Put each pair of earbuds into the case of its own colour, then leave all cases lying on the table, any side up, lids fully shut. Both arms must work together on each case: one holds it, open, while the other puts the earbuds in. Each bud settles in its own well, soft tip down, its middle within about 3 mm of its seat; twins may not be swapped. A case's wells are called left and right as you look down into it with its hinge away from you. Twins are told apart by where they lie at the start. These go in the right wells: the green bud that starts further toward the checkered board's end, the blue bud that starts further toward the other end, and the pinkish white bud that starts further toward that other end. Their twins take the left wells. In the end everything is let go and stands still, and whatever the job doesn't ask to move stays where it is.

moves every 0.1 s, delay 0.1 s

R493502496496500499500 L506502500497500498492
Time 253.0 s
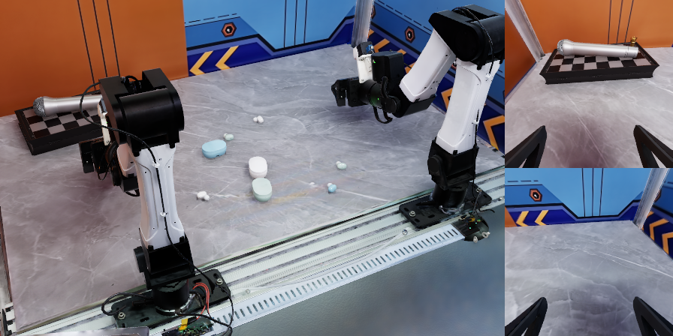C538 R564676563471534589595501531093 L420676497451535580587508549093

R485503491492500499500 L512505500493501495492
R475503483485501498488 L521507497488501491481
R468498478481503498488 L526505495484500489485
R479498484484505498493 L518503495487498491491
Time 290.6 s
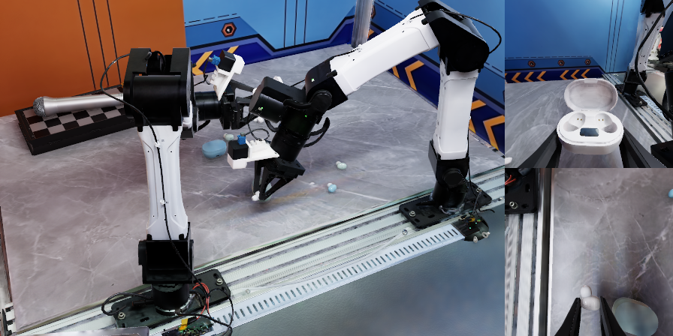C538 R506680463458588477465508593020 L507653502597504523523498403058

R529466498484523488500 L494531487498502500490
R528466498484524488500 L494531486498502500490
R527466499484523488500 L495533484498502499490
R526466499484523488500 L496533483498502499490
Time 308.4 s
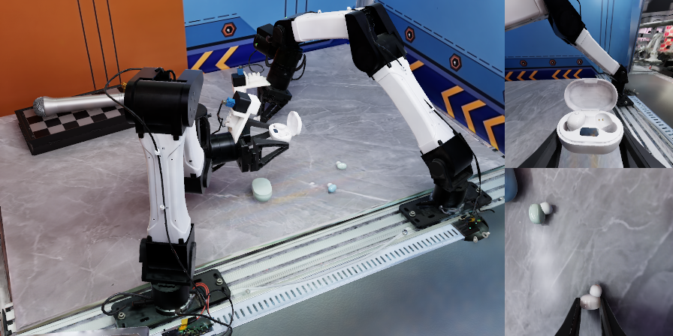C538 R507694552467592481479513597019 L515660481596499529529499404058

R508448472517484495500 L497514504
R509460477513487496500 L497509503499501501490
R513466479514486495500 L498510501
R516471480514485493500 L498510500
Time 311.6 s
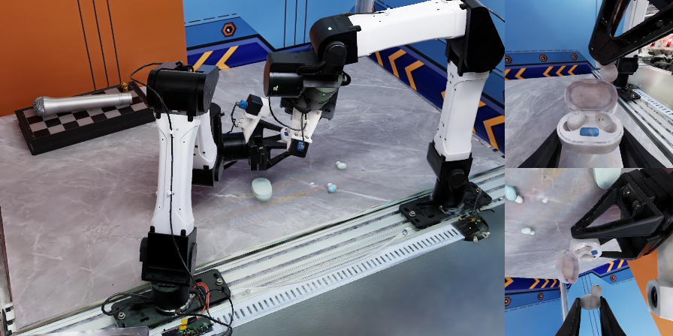C538 R523650490484573567403475504019 L523668492598499517517498402058

R500499501508496499500 L507491499
R501500502507497500500 L506490499
R502502500507497499500 L507490499
R503503499507496499500 L507490499
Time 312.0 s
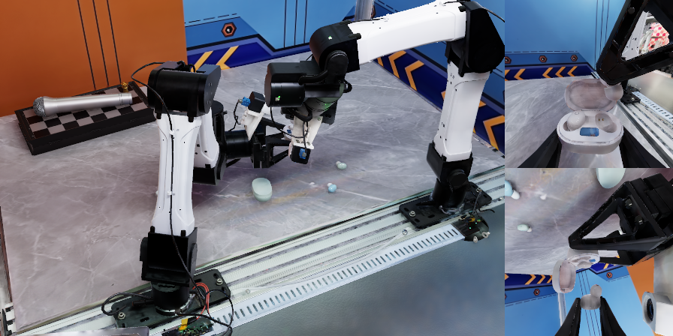C538 R523652490484571569403477501019 L524667492598499518518498402058

R503502499506496500500 L507491499500500499490
R502500501506497500500 L506492499
R501496502505498501500 L505493498
R500493502504498502500 L504493499
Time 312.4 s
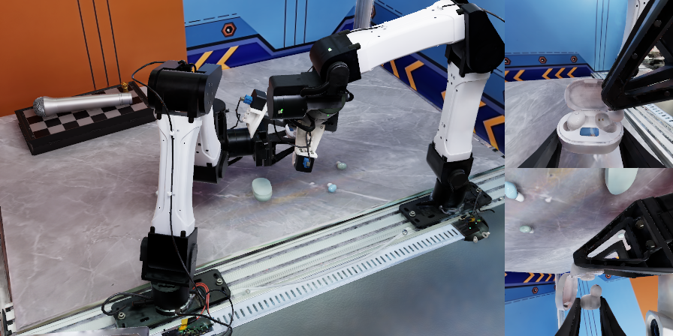C538 R524654489484569570402478499019 L525666492598499518518497402058

R501493502504498502500 L503493499
R501494502504498501500 L503493498
R501493502504498501500 L503493498
R501494502503499501500 L503494498
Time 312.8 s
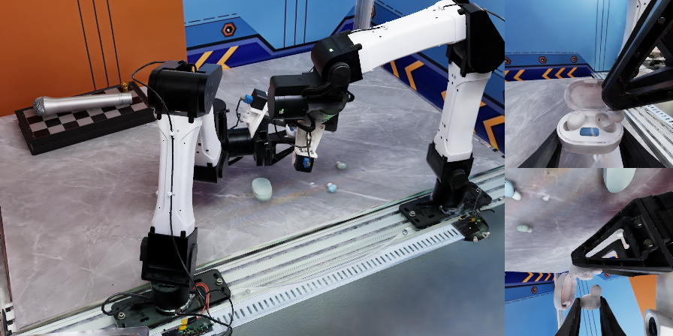C538 R524654489482568571403477498019 L525666492598499518518497402058

R501496501 L502496499
hold
hold
hold
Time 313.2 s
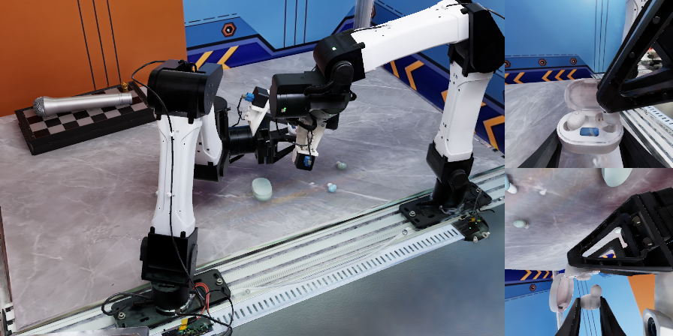C538 R524652489481566573403476497019 L526664492598498518518498402058

hold
R501502500500499499500
R502503501501498498500
R503504501502497498500
R503503502502496498500
R502503501502495499500
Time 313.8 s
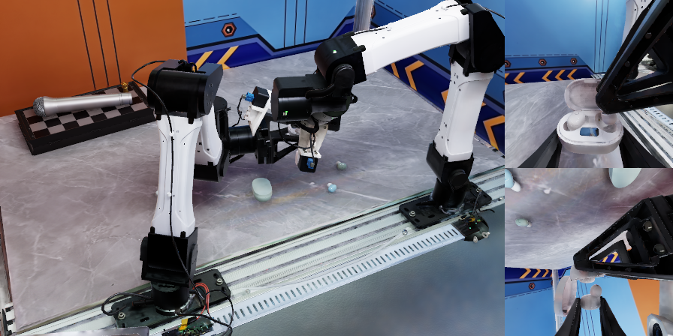C538 R526654490482566573402480493019 L525664492598498518518498402058

R501503501502496499500
R498505500502497500500
R496506499
R496508499
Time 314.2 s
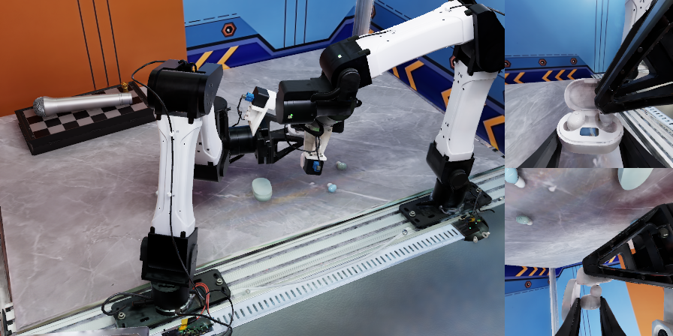C538 R527656490480565574402481490019 L526664492598498518518498402058

R496509499
R496507499
R497505499
R498503499
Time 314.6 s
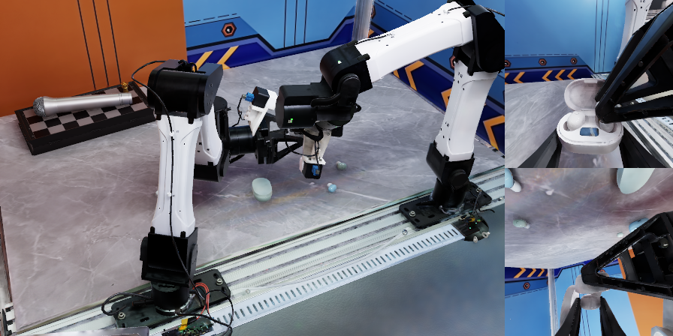C538 R526657490479564574403480490019 L526664492598498518518498402058

R498503499
R498503499
R498503500
R499503500
R499503500
R499503500
hold
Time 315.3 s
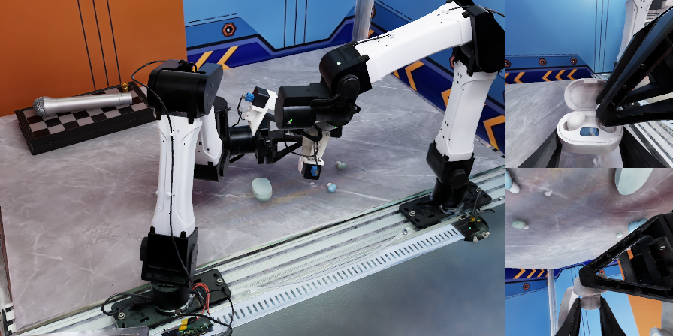C538 R525658489479564574403480490019 L526664492598498518518498402057

hold
hold
hold
R501500500500500500514
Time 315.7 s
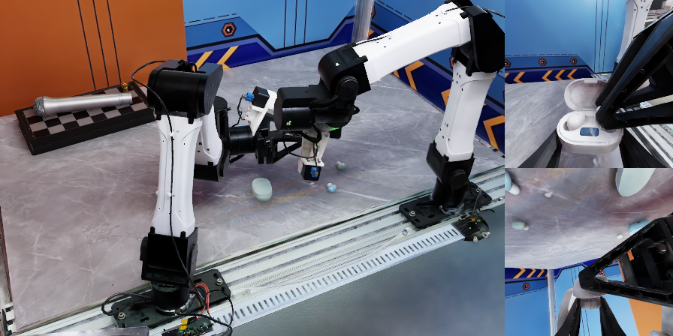C538 R525658489479564574402480490019 L526664492598498518518498402057

R501500500500500500505
hold
R503500501500500498495
R502500501
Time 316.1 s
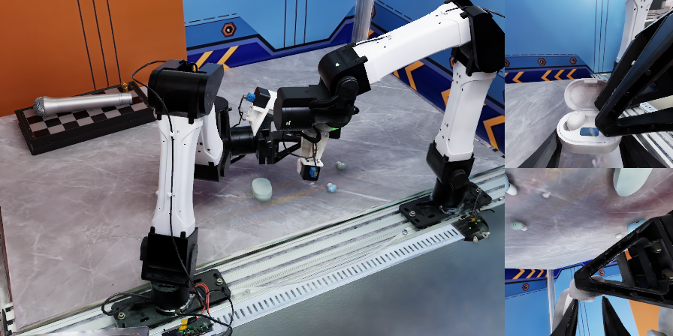C538 R525658489479564574403480490025 L526665491598498517517498402057

hold
hold
R502491494501499499500
R503483489503498499500
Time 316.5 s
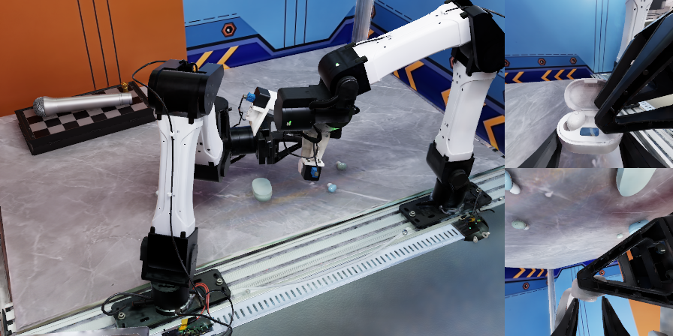C538 R526658489480564574402481489024 L526665491598498517517498402057

R504476484504498499500
R503471483505499500500
R503478490504500500500
R503487496503501500500
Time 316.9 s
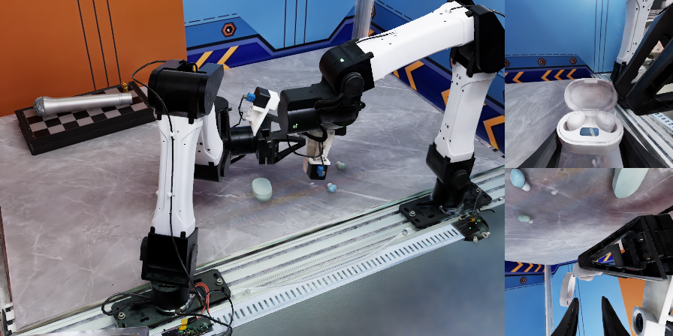C538 R526651483477562575403483485024 L526665491598498517517498402057

R503493501
R501495501
R499495500
R498495500
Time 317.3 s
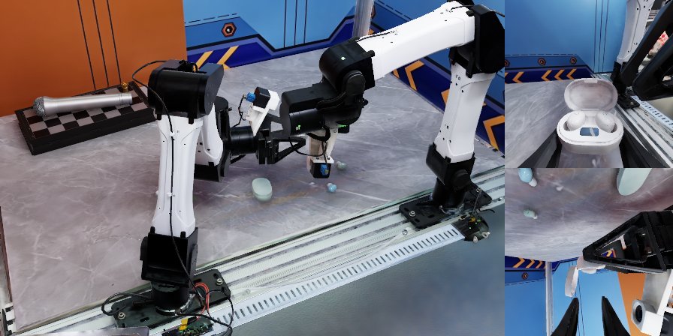C538 R528651484479562576402485485024 L526665491598498518517498402057

R497495499
R497497499
R499499499
hold
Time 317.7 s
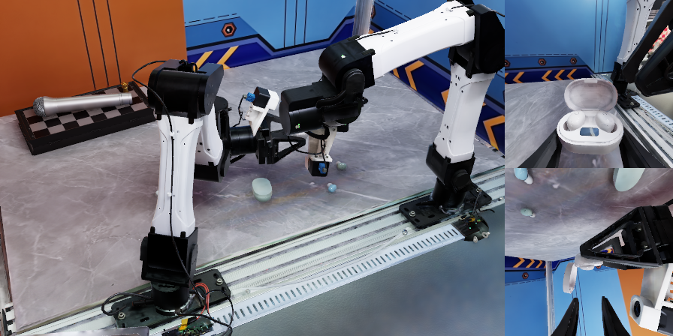C538 R527650484479561576402483486024 L526664492598498518518498402057

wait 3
R509501502502499499500
R517502504504498498500
R531504509508496497500
R540502513510495498500
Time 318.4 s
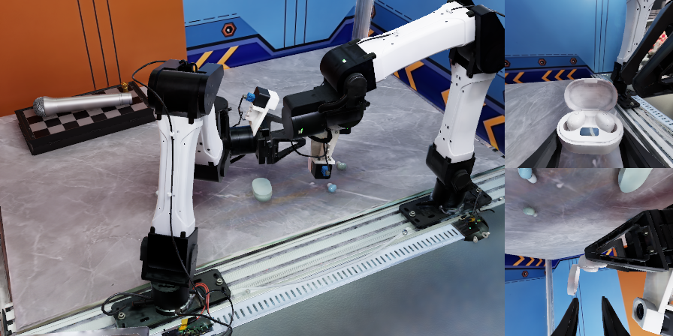C538 R531652484479559578402488483024 L526664492598498518518498402057

R531498511507497500500
R519501516506497501500
R512506522507498500500
R504510522506498499500
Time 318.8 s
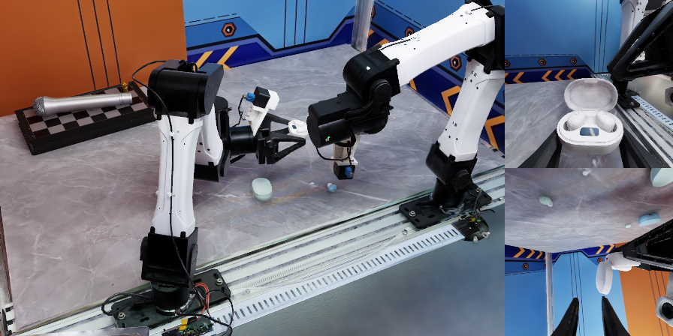C538 R539653488477553582403490479024 L526664492598498518518498402057

R494506518505498500500
R481501509502498502500
R478500503
R477501501
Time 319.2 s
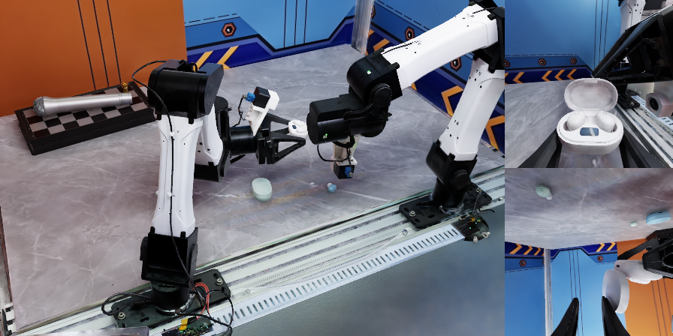C538 R537655492477550583403492478024 L526664492598498518518498402057

R476499499
R482498500
R484499501
R486500501
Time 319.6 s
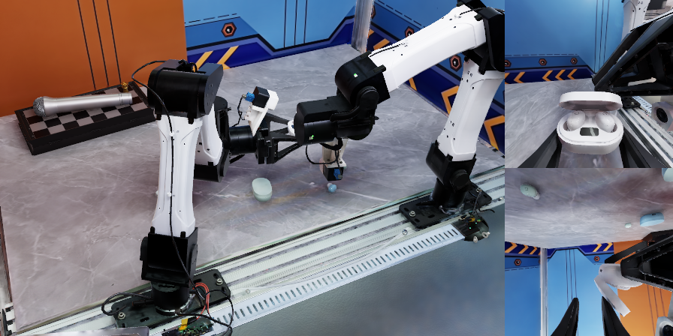C538 R532655491476550583403493477024 L526664492598498518518498402057

R486501501
R488503501
R490505501
R493503502
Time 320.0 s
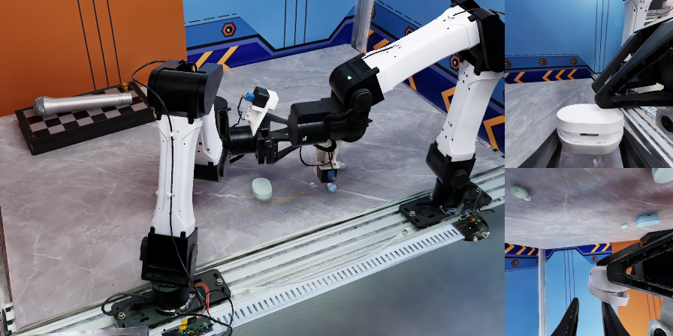C538 R530656491476549584403492476024 L526664492598498518518498402057

R493506501
R493508501
R493508501
R494508501
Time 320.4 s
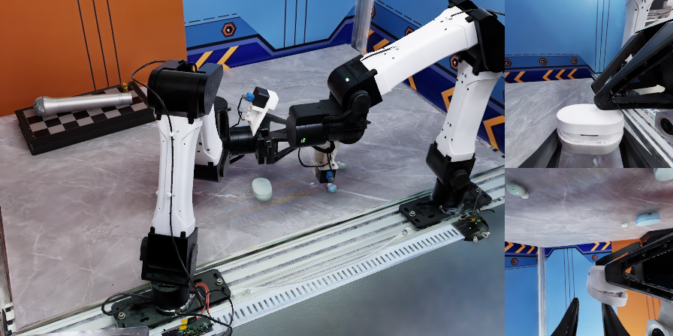C538 R529656491476548584403492476024 L526665492598498518518497402057

R496508501
R497508500
R498508500
R498508500
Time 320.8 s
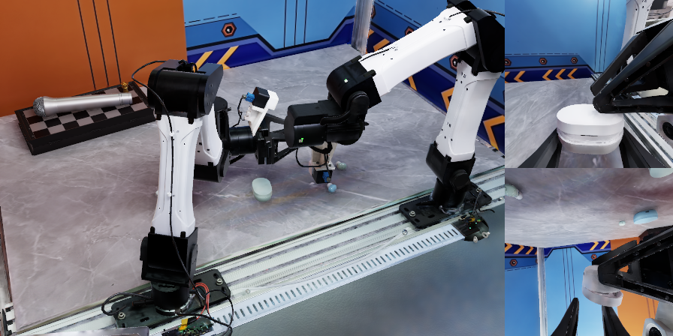C538 R528656491475547584403490477024 L526665492598499518518497402057

R499508500
R500507500
R501507499
R501507499
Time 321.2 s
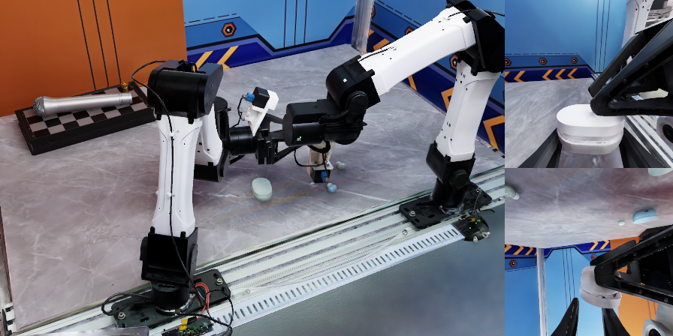C538 R527656492475548584403490477024 L526665492598499518518497402057

R502506499
R502506499
R502505499
R502505499
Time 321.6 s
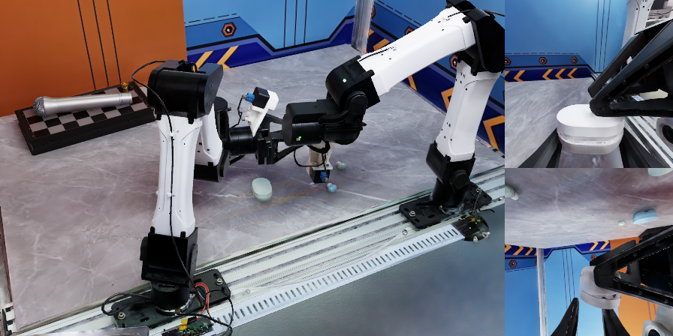C538 R527656492475548584403490477024 L526665492598499518518496402057

R502504499 L500498500
R502504499 L500498500
R502504499 L500498500
R502503499 L500498500
R502503499 L500497500
R502503499 L500497500
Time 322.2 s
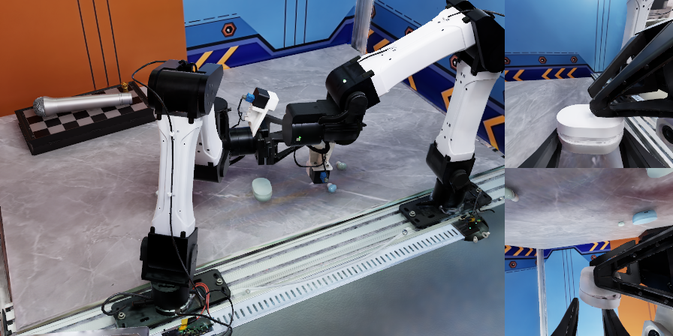C538 R527657492475548584403489477024 L526665492598499518518496402057

R502503499 L500497500
R502502499 L500497500
R502502499 L500497500
R502502499 L500497500
R502502499 L500497500
R502502499 L500497500
R502502499 L500497500
R502502499 L500497500
R501503499 L500497500
R501504499 L500497500
R501506499 L500498500
R501507499 L500498500
R501506499 L500498500
R501506499 L500497500
R502504500
R502504500
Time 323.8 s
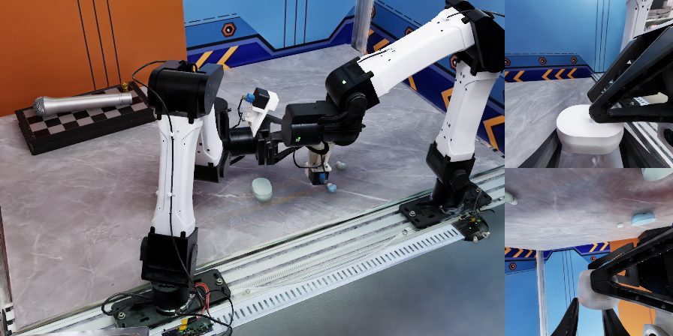C538 R527657492474549584403489477024 L526665492598499518518497402057

R502504500
R502504500
R502504500
R502504500
R502504500
R502504500
R502504500
R502504500
R502504500
R503497498
R504490495
R504483492498499497500 L494503499500499502490
R505476490496500496500 L489508499499498503490
R501481490491500496511 L478520494496495507490
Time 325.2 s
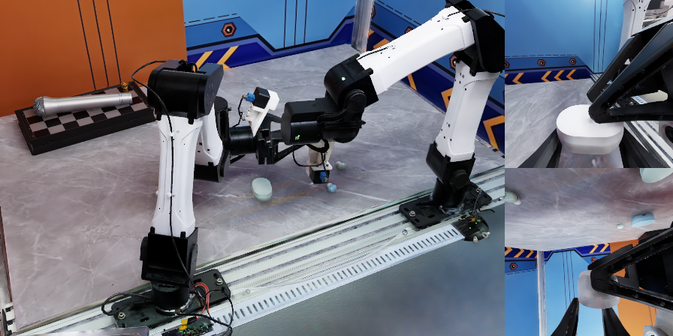C538 R526655490475552582403490477024 L526663490599498516516502401057

R498488491486501495511 L469535490491492510490
R498492495489501496507 L470542490487491510490
R493494496488501496510 L471549486484491510490
R488494496487501496510 L471554480482492511490
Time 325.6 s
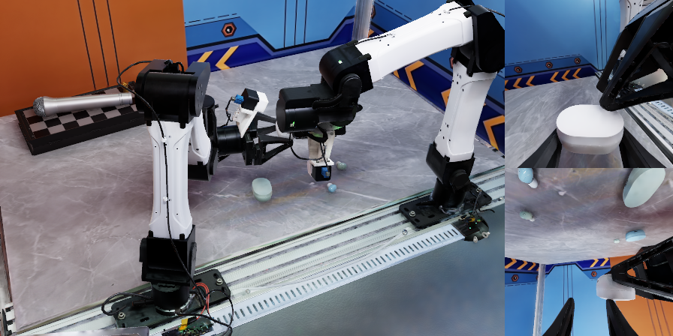C538 R526657486481569570402494479038 L517663488597502523523511403057

R486489498491501499505 L476551481481493509490
R481490498489501501509 L474551478480492509490
R479494498487501501509 L473554473478492510490
R474499499485501500513 L468556467476490511490
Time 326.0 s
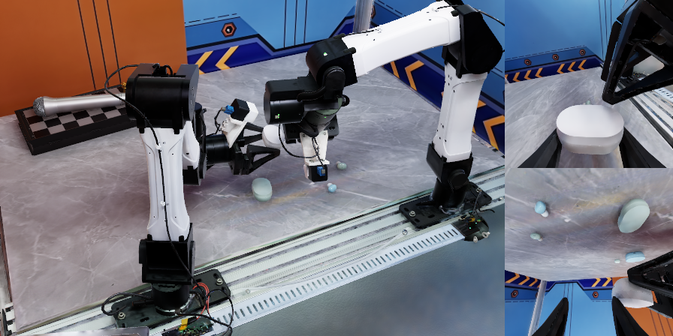C538 R522662483489584552402498483053 L508668484594510532531514406057

R472504498483500500509 L467554465476489511490
R473507497483500499505 L469555462475489510490
R472508497482500500500 L470557459474489510490
R470508497482500501500 L471557456473489509490
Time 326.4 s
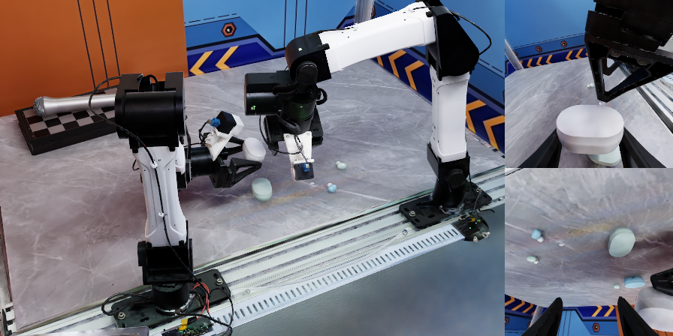C538 R517670481497594533401502485059 L499672479589518543540517410057

R471508498483499501500 L474555455473490508490
R476500500489499503500 L484551458474493505490
R476499501491499504500 L489548458474494503490
R477497502493499504500 L492545459474495501490
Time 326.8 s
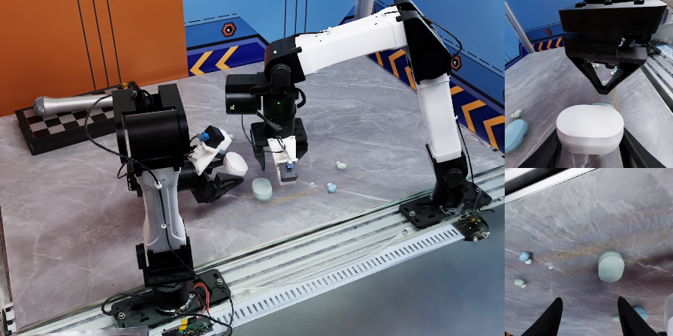C538 R513677478503599512401505485059 L491677474582528551547519414057

R476497504494500504500 L492542460475494500490
R480496506497500504500 L495539463475495499490
R484495508500500504500 L500537464476497497490
R486494510503500505500 L503534467476498496490
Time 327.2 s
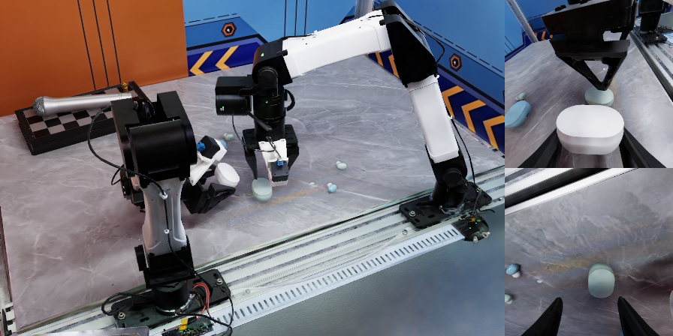C538 R510681476505600499401504485059 L486680471577533555551520417057

R486494512504500505500 L504532468477498495490
R485495514505500505500 L505531469477498495490
R485496514506501505500 L505530469477498494490
R485496514506501506500 L505530470477498494490
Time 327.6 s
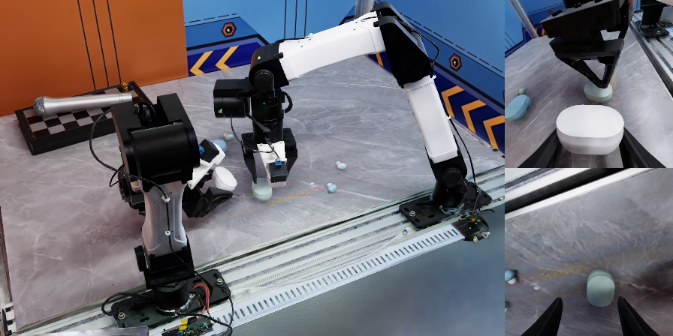C538 R509683476506600494401505485059 L485682470575535556552521417057

R485492514507501506500 L506529470477498493490
R487490514508500506500 L507528471478498493490
R488490514508500505500 L508527472478499493490
R489489514509500505500 L508527472478499493490
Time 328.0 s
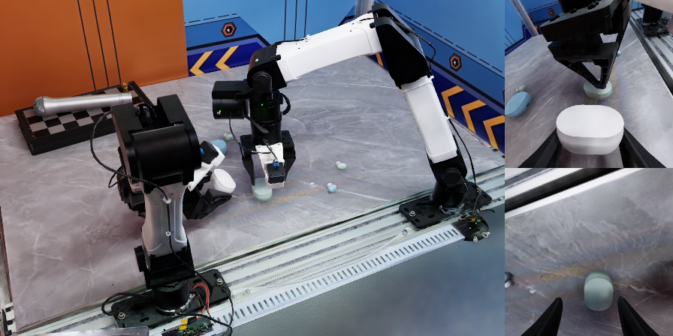C538 R509684476505600493401504485059 L485682469575536556552521417057

R489489514509500505500 L508526473478499492490
R489489514509500505500 L508524475480499493490
R489490514509500505500 L507519479483499494490
R492492513508500504500 L506511485487500495490
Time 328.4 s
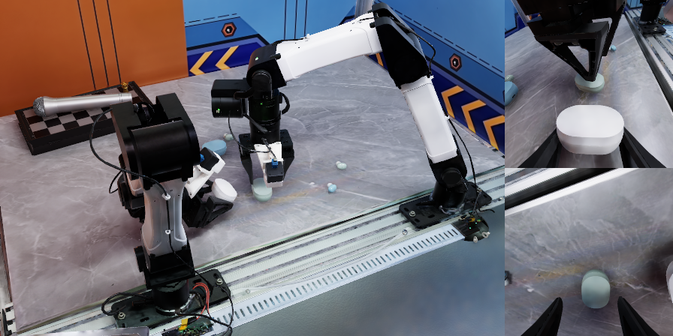C538 R507683477503600495401502485059 L486687465575539553554510416057

R496495510507501502500 L504507489491500496490
R499496507505501501500 L503504492493500497490
R500496504 L502502495496500498490
R500497501 L501500498
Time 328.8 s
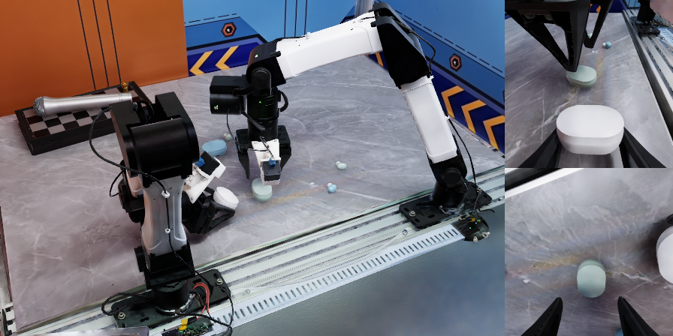C538 R506682480502600500401502485059 L487689462576541550554502416057

R500497500
R500497499
R500497498 L500498501
R500497498 L500498502
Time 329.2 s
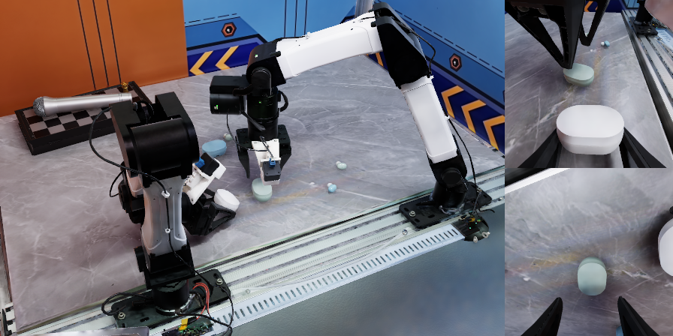C538 R506682480502600501401502486059 L487689462576542549554500416057

R500497498 L500498502
R500497499 L500498502
R500497499 L500498502
R500498499 L500498502
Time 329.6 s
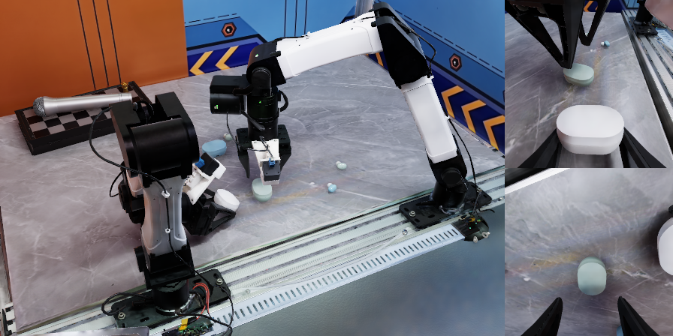C538 R506682480501600501401502486059 L487689462576542549554500416057

L500498502
L500498501
hold
hold
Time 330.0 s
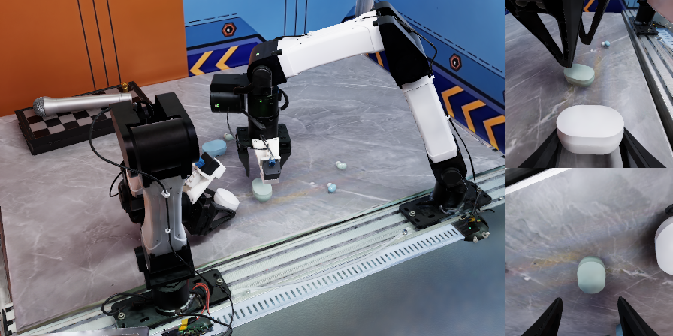C538 R506681480501600501401501486059 L487689462576541550554501416057

hold
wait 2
R500506499 L500503500
R499512500499499500500 L500507501
R499518500 L500510500
